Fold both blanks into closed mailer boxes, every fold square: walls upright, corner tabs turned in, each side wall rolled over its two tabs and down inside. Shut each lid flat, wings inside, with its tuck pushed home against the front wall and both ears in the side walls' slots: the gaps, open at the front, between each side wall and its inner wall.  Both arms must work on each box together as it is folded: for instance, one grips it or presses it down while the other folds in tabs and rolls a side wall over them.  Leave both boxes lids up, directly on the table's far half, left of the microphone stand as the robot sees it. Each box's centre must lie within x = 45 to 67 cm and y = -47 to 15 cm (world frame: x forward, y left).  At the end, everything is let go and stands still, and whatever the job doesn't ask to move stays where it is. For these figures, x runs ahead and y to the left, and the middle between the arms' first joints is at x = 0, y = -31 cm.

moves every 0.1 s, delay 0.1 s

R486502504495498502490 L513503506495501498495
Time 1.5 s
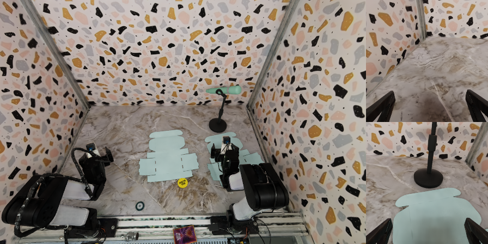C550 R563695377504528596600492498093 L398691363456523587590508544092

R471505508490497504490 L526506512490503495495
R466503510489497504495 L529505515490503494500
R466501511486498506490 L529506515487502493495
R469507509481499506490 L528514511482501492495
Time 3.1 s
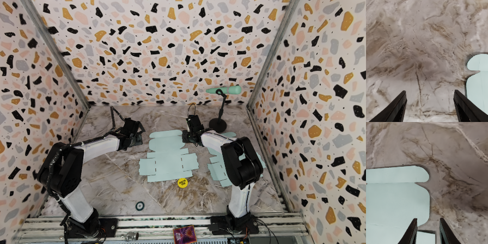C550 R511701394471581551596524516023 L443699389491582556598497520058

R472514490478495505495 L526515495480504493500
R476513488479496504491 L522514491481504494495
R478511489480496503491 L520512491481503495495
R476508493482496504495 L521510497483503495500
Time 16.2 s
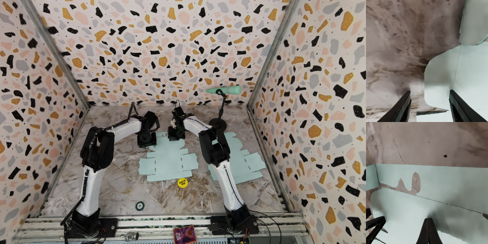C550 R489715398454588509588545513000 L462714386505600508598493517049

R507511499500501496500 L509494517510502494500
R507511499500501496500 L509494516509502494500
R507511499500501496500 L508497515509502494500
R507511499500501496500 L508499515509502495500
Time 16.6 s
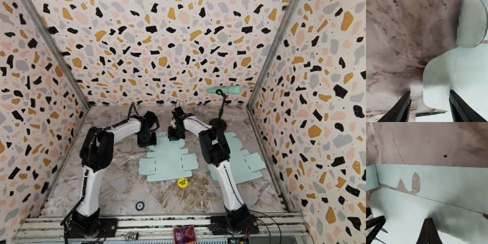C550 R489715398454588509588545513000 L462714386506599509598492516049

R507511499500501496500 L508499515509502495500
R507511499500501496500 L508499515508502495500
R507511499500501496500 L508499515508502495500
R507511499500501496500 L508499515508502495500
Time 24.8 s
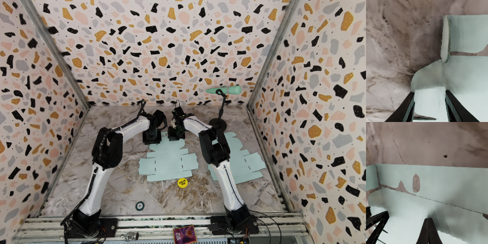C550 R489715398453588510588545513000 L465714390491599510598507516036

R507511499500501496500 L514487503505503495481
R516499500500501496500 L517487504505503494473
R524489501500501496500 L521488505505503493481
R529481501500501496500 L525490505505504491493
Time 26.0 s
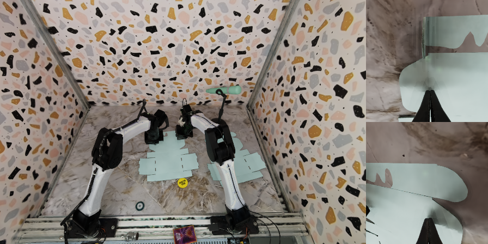C550 R502714399458591507591541511000 L469712390497599514599501513000

R512469502504500501500 L498497500
R511467502504500502500
R507468502504499502500 L499501499
R505471501504499502500 L499501499
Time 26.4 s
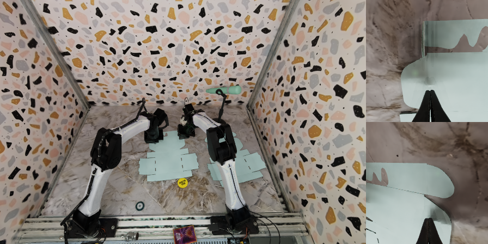C550 R505713400459591507591541511000 L469711390497599515599501513000

R503472500504500502500 L498501499
R502472501504500502500
R502472500504500502500
R502472501504500502500
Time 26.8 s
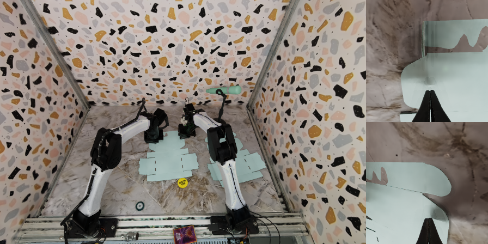C550 R505712399459591507591540512000 L469711390497599515599501513000

R502475501503500502500
R502484500
R501495499
hold
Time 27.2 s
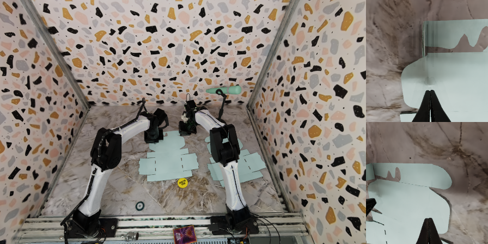C550 R506705400457590510590541513000 L469711390497599515599501513000

R498502499
R498502500
R498502501
R498502501
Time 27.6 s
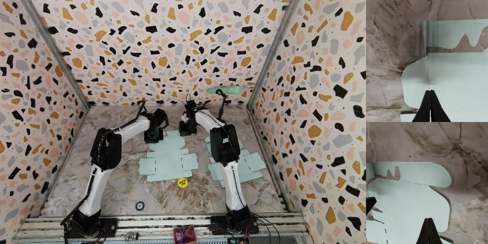C550 R506705399457590510590542513000 L469711390497599515599501513000

R499502502
R499502502
R499502502
R499503501
R500504500
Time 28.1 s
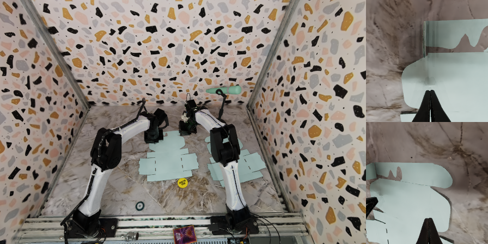C550 R506705400457590510590542513000 L469711390497599515599501513000

R500504500
R500504500
R485508499 L498500499500499498517
R471511497 L496499498500499496517
R460514497499502499500 L494497498501499494512
R465511497 L498492504502499493500
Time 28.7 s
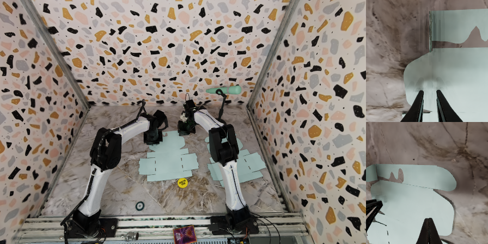C550 R500707399456590509590542513000 L467713388496599512599503514016

R473516500500503499500 L500488506504499491517
R485521504501504499500 L501489506504500490517
R492523508502505499500 L500491503503500490509
R496522507502505499500 L500491504503500489517
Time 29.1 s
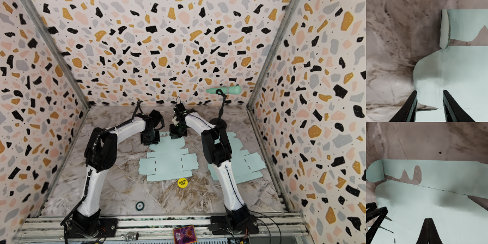C550 R492711398456589508589543513000 L464711387501599513599497515033

R500520504501504498500 L499492504503500487517
R502520501501503498500 L502498504503500489509
R503521500500502498500 L505502506503501491500
R504521499500502498500 L509504508503501493500
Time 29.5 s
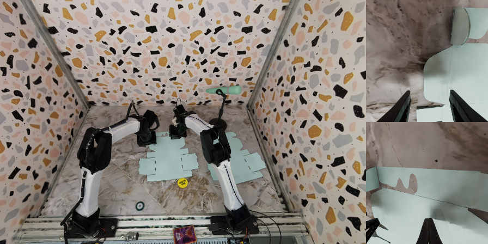C550 R492714399455589509589543512000 L462711387506599514598491516050

R503517500500502498500 L509504506503501495500
R502514499 L508505506502501495500
R502513499 L507507505502501496500
R502513498500502497500 L507507505502501496500
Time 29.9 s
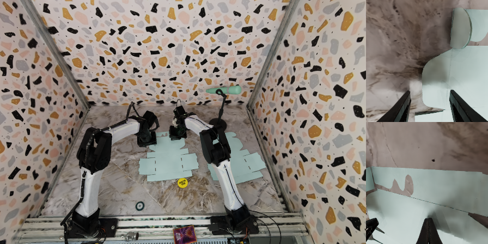C550 R492715399455589510589544513000 L462713387508599515598489516050

R502513498499502497500 L506508504501501496500
R503513498499502497500 L506506504501501497500
R504513499499502497500 L506504504501500497500
R504513499499502497500 L506504504501500497500
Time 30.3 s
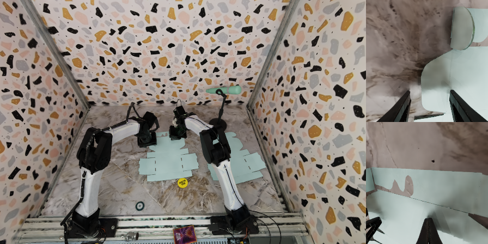C550 R492715399455589510589544512000 L463714387509598516598489515050

R503512498 L506504503500500497500
R504512498 L506504503500500497500
R504512498 L505504503500500497500
R503512498 L505504503
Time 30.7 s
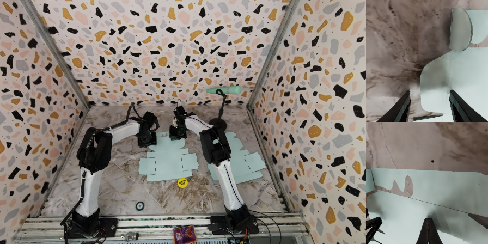C550 R492715399455589510589544511000 L463714388510598516598488515050

R504512498 L504504502
R504512498 L502504501
R503512498 L501504500
R503512498 L500504500
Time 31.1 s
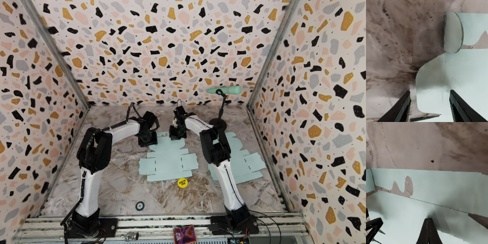C550 R492715399455589510589544511000 L464714388512598517598486515050

R504512498 L500504500
R504512498 L500504500
R504512498 L500504500
R503512498 L500504500
R503512498 L500504500
R504512498 L500504500
R504512498 L499503500
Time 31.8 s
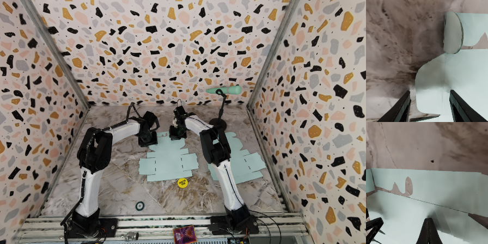C550 R492715399455589510589544511000 L464714388511598517598486515050

R503512498 L499504500
R504512498 L499503500
R504512498 L504502501
R504512498 L507501501
R504512498 L510501502
R503512498 L507501500
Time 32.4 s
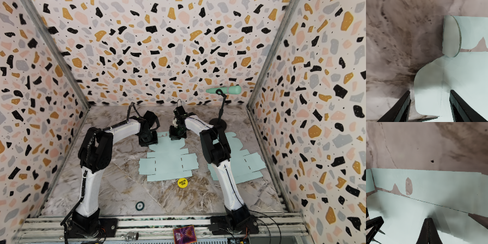C550 R492715399455589510589544511000 L465714389511598516598486516050

R504512498 L509501499
R504512498 L511501498
R504512498 L512501498
R503512498 L512501497
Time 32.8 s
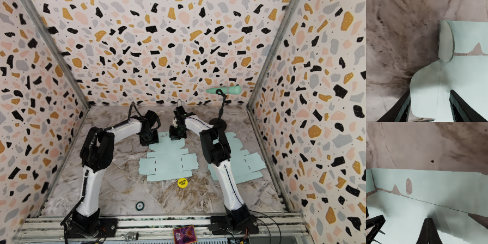C550 R492715399455589510589544511000 L466714391511598517598486517050

R504512498 L510501496
R504512498 L510501496
R504512498 L510501496
R504512498 L510501496
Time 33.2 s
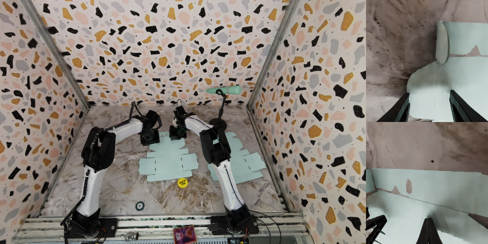C550 R492715399455589510589544511000 L466714391510598517598487517050

R504512498 L510501496
R504512498 L510501496
R504512498 L509501496
R504512498 L509501496499503498500
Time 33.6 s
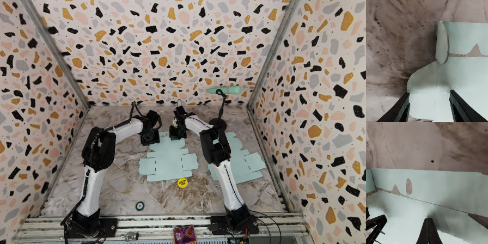C550 R492715399455589510589544511000 L466714391509598517598488517050

R504512498 L509501496499502498500
R504512498 L509501496500502498500
R504512498 L509501496500502498500
R504512498 L509501496499502498500
R503512498 L509501496499502498500
R504512498 L509501496499502498500
R504512498 L509501496499502498500
R504512498 L508501496499502498500
R504512498 L509501496499502497500
R504512498 L510499497499502497500
R504512498 L511497497499502497500
R504512498 L511495497499502497500
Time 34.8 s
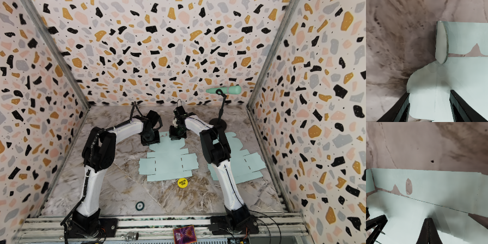C550 R492715399455589510589544511000 L466714391508598517598489517050

R504512498 L511493497499502497500
R504512498 L511491497500502497500
R504512498 L511488497500502497500
R504512498 L511489497500502498500
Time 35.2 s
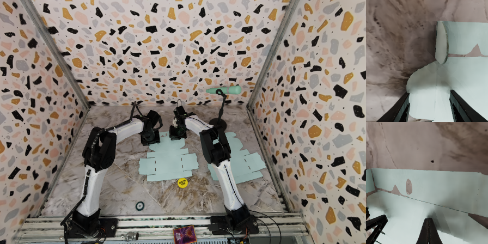C550 R492715399455589510589544511000 L466714391508598517598489517050

R504512498 L511491498
R503512498 L512489498499502501495
R504512498 L513487499499502503495
R504512498 L515486499499502505493
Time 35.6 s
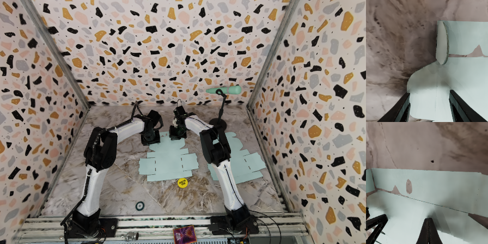C550 R492715399455589510589544511000 L466714391504599514598494517047

R504512498 L518484500501502504495
R504512498 L520484501501502503494
R503512498 L522485501502502502500
R503512497 L517485500503502499500
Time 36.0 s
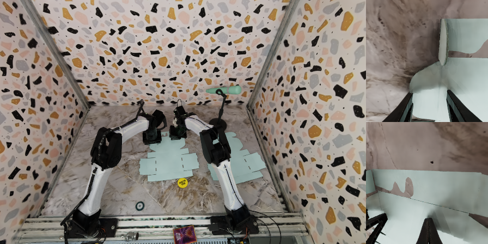C550 R492715400455589511589544511000 L466714390493599511598505517041

R503512497 L512485500504502496500
R503512496 L509485499503501495500
R503512496 L507485498503501495500
R503512496 L504485497503502495500
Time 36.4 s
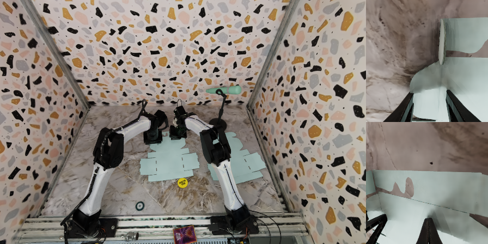C550 R492715400455589511589544511000 L466714390491599511598507516040

R503512496 L504484497503502495500
R503512496 L506486498502502495494
R503512496 L508488498501501496494
R503512496 L509488498501501496479
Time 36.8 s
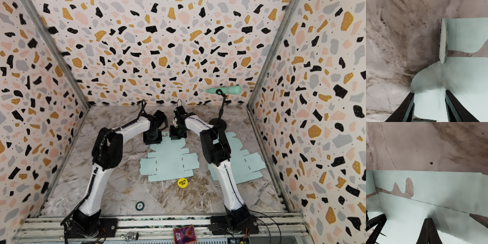C550 R492715400455589511589544511000 L466714390491599512598507516036

R503512496 L510488498502502495482
R503512496 L513489500502502494472
R503512496 L516491500502502493480
R503512496 L519495501502502492490
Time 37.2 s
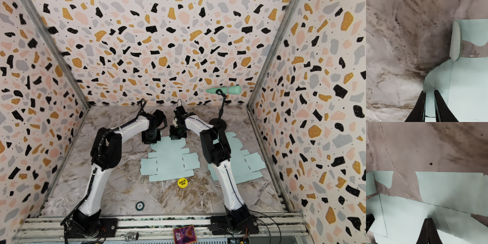C550 R492715400455589511589544511000 L463711389488598513598510517004

R502512495 L520500501501502492500
R503512495 L520500501501502492500
R503512495498500497500 L520500501501502492500
R503512495 L520500501501502492498
R503512495498500497500 L520500501501502492498
R503512495 L520500501501502492498
R502512495 L520500501501502491498
R503512495498500497500 L520500501501502492498
R503512495 L520500501501502492498
R502512495 L520500501501502492498
R502512495 L520500501501502492498
R503512496 L520500501501502491498
R503512495498500497500 L520500501501502492498
R502512495 L520500501501502492498
R502512495 L517498501501502491498
R502512495 L514496500501502491498
R503512495 L512494500501502492498
R503512495 L509493499501502492498
R503512495 L513490500501502492498
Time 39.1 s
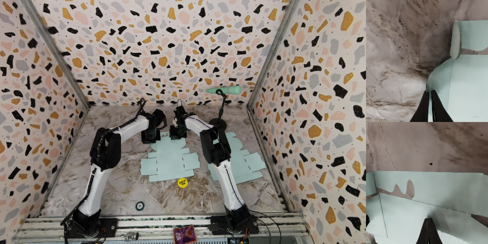C550 R492715400455589511589544511000 L463711389488598513598510517003

R503512495498500497500 L516487500501502492498
R502512495 L520485501501502492498
R503512495 L524483502501502492498
R502512495 L527485502501502492498
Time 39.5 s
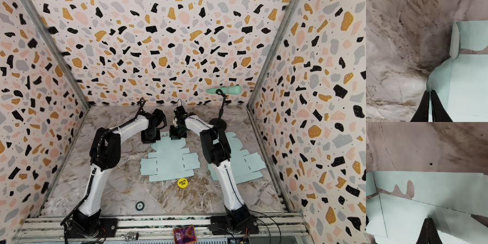C550 R492715400455589511589544511000 L463710389488599512598510517000

R503512495 L530486503502502492500
R503512495 L512486501502501497500
R503512495 L495484504
R503512495 L484482507502496501515
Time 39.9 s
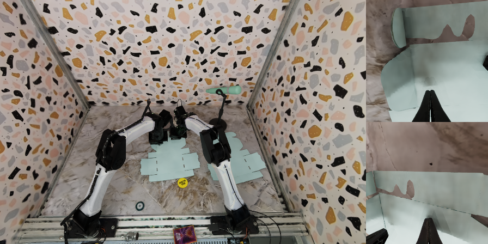C550 R492715400455589511589544511000 L476711388499599511599500511000

R503512495498500497500 L481483507503496502515
R502512495498500497500 L481483507503496502526
R503512495498500497500 L480483507503496503516
R502512495498500497500 L480487506503496503509
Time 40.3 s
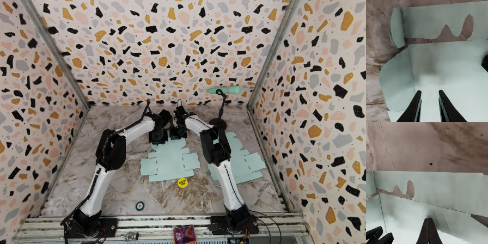C550 R492715400455589511589544511000 L476711388499599512599499511029

R502512495 L480490506502496503500
R503512495 L480491505502497503500
R503512495 L480492505502497503500
R503512495498500497500 L480495505502497503500
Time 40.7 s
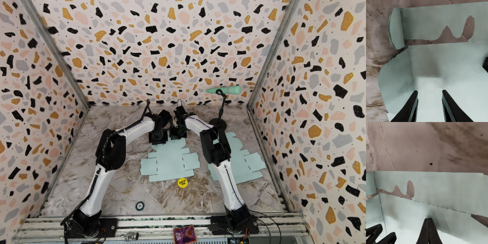C550 R492715400455589511589544511000 L476712388500599512599499512030

R503512495498500497500 L480495505502497503500
R503512495498500497500 L481492506503497503500
R503512495 L481489506503497503500
R502512495 L481487506503497503485
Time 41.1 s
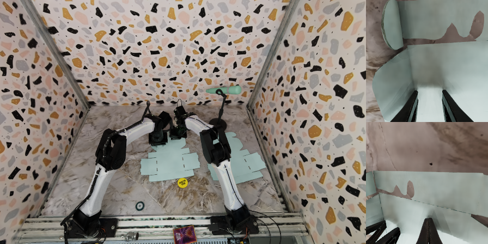C550 R492715400455589511589544511000 L476714388499599511599499512030

R503512495498500497500 L481487506503497503485
R503512495498500497500 L483487507503497503476
R503512495498500497500 L486487507503497502484
R503512495498500497500 L488487505503498502500
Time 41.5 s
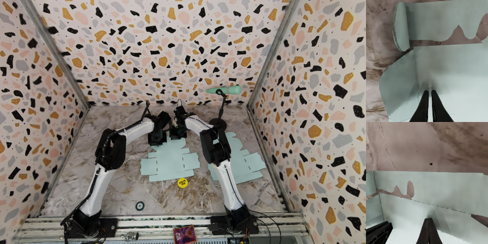C550 R492715400455589511589544511000 L474714388498599511599500513000

R503512495 L489488504502498502500
R503512495498500497500 L490488504502498502500
R503512495498500497500 L492488503
R502512495 L498488501
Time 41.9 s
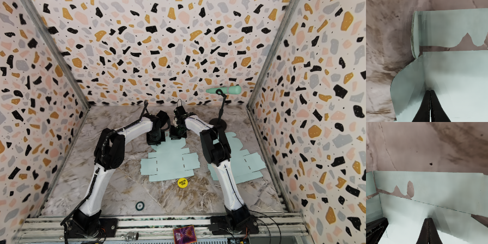C550 R492715400455589511589544511000 L471714390497599512599502515000

R503512495498500497500 L502490499
R503512495498500497500 L503493499
R503512495498500497500 L503497499
R503512495498500497500 L503499500
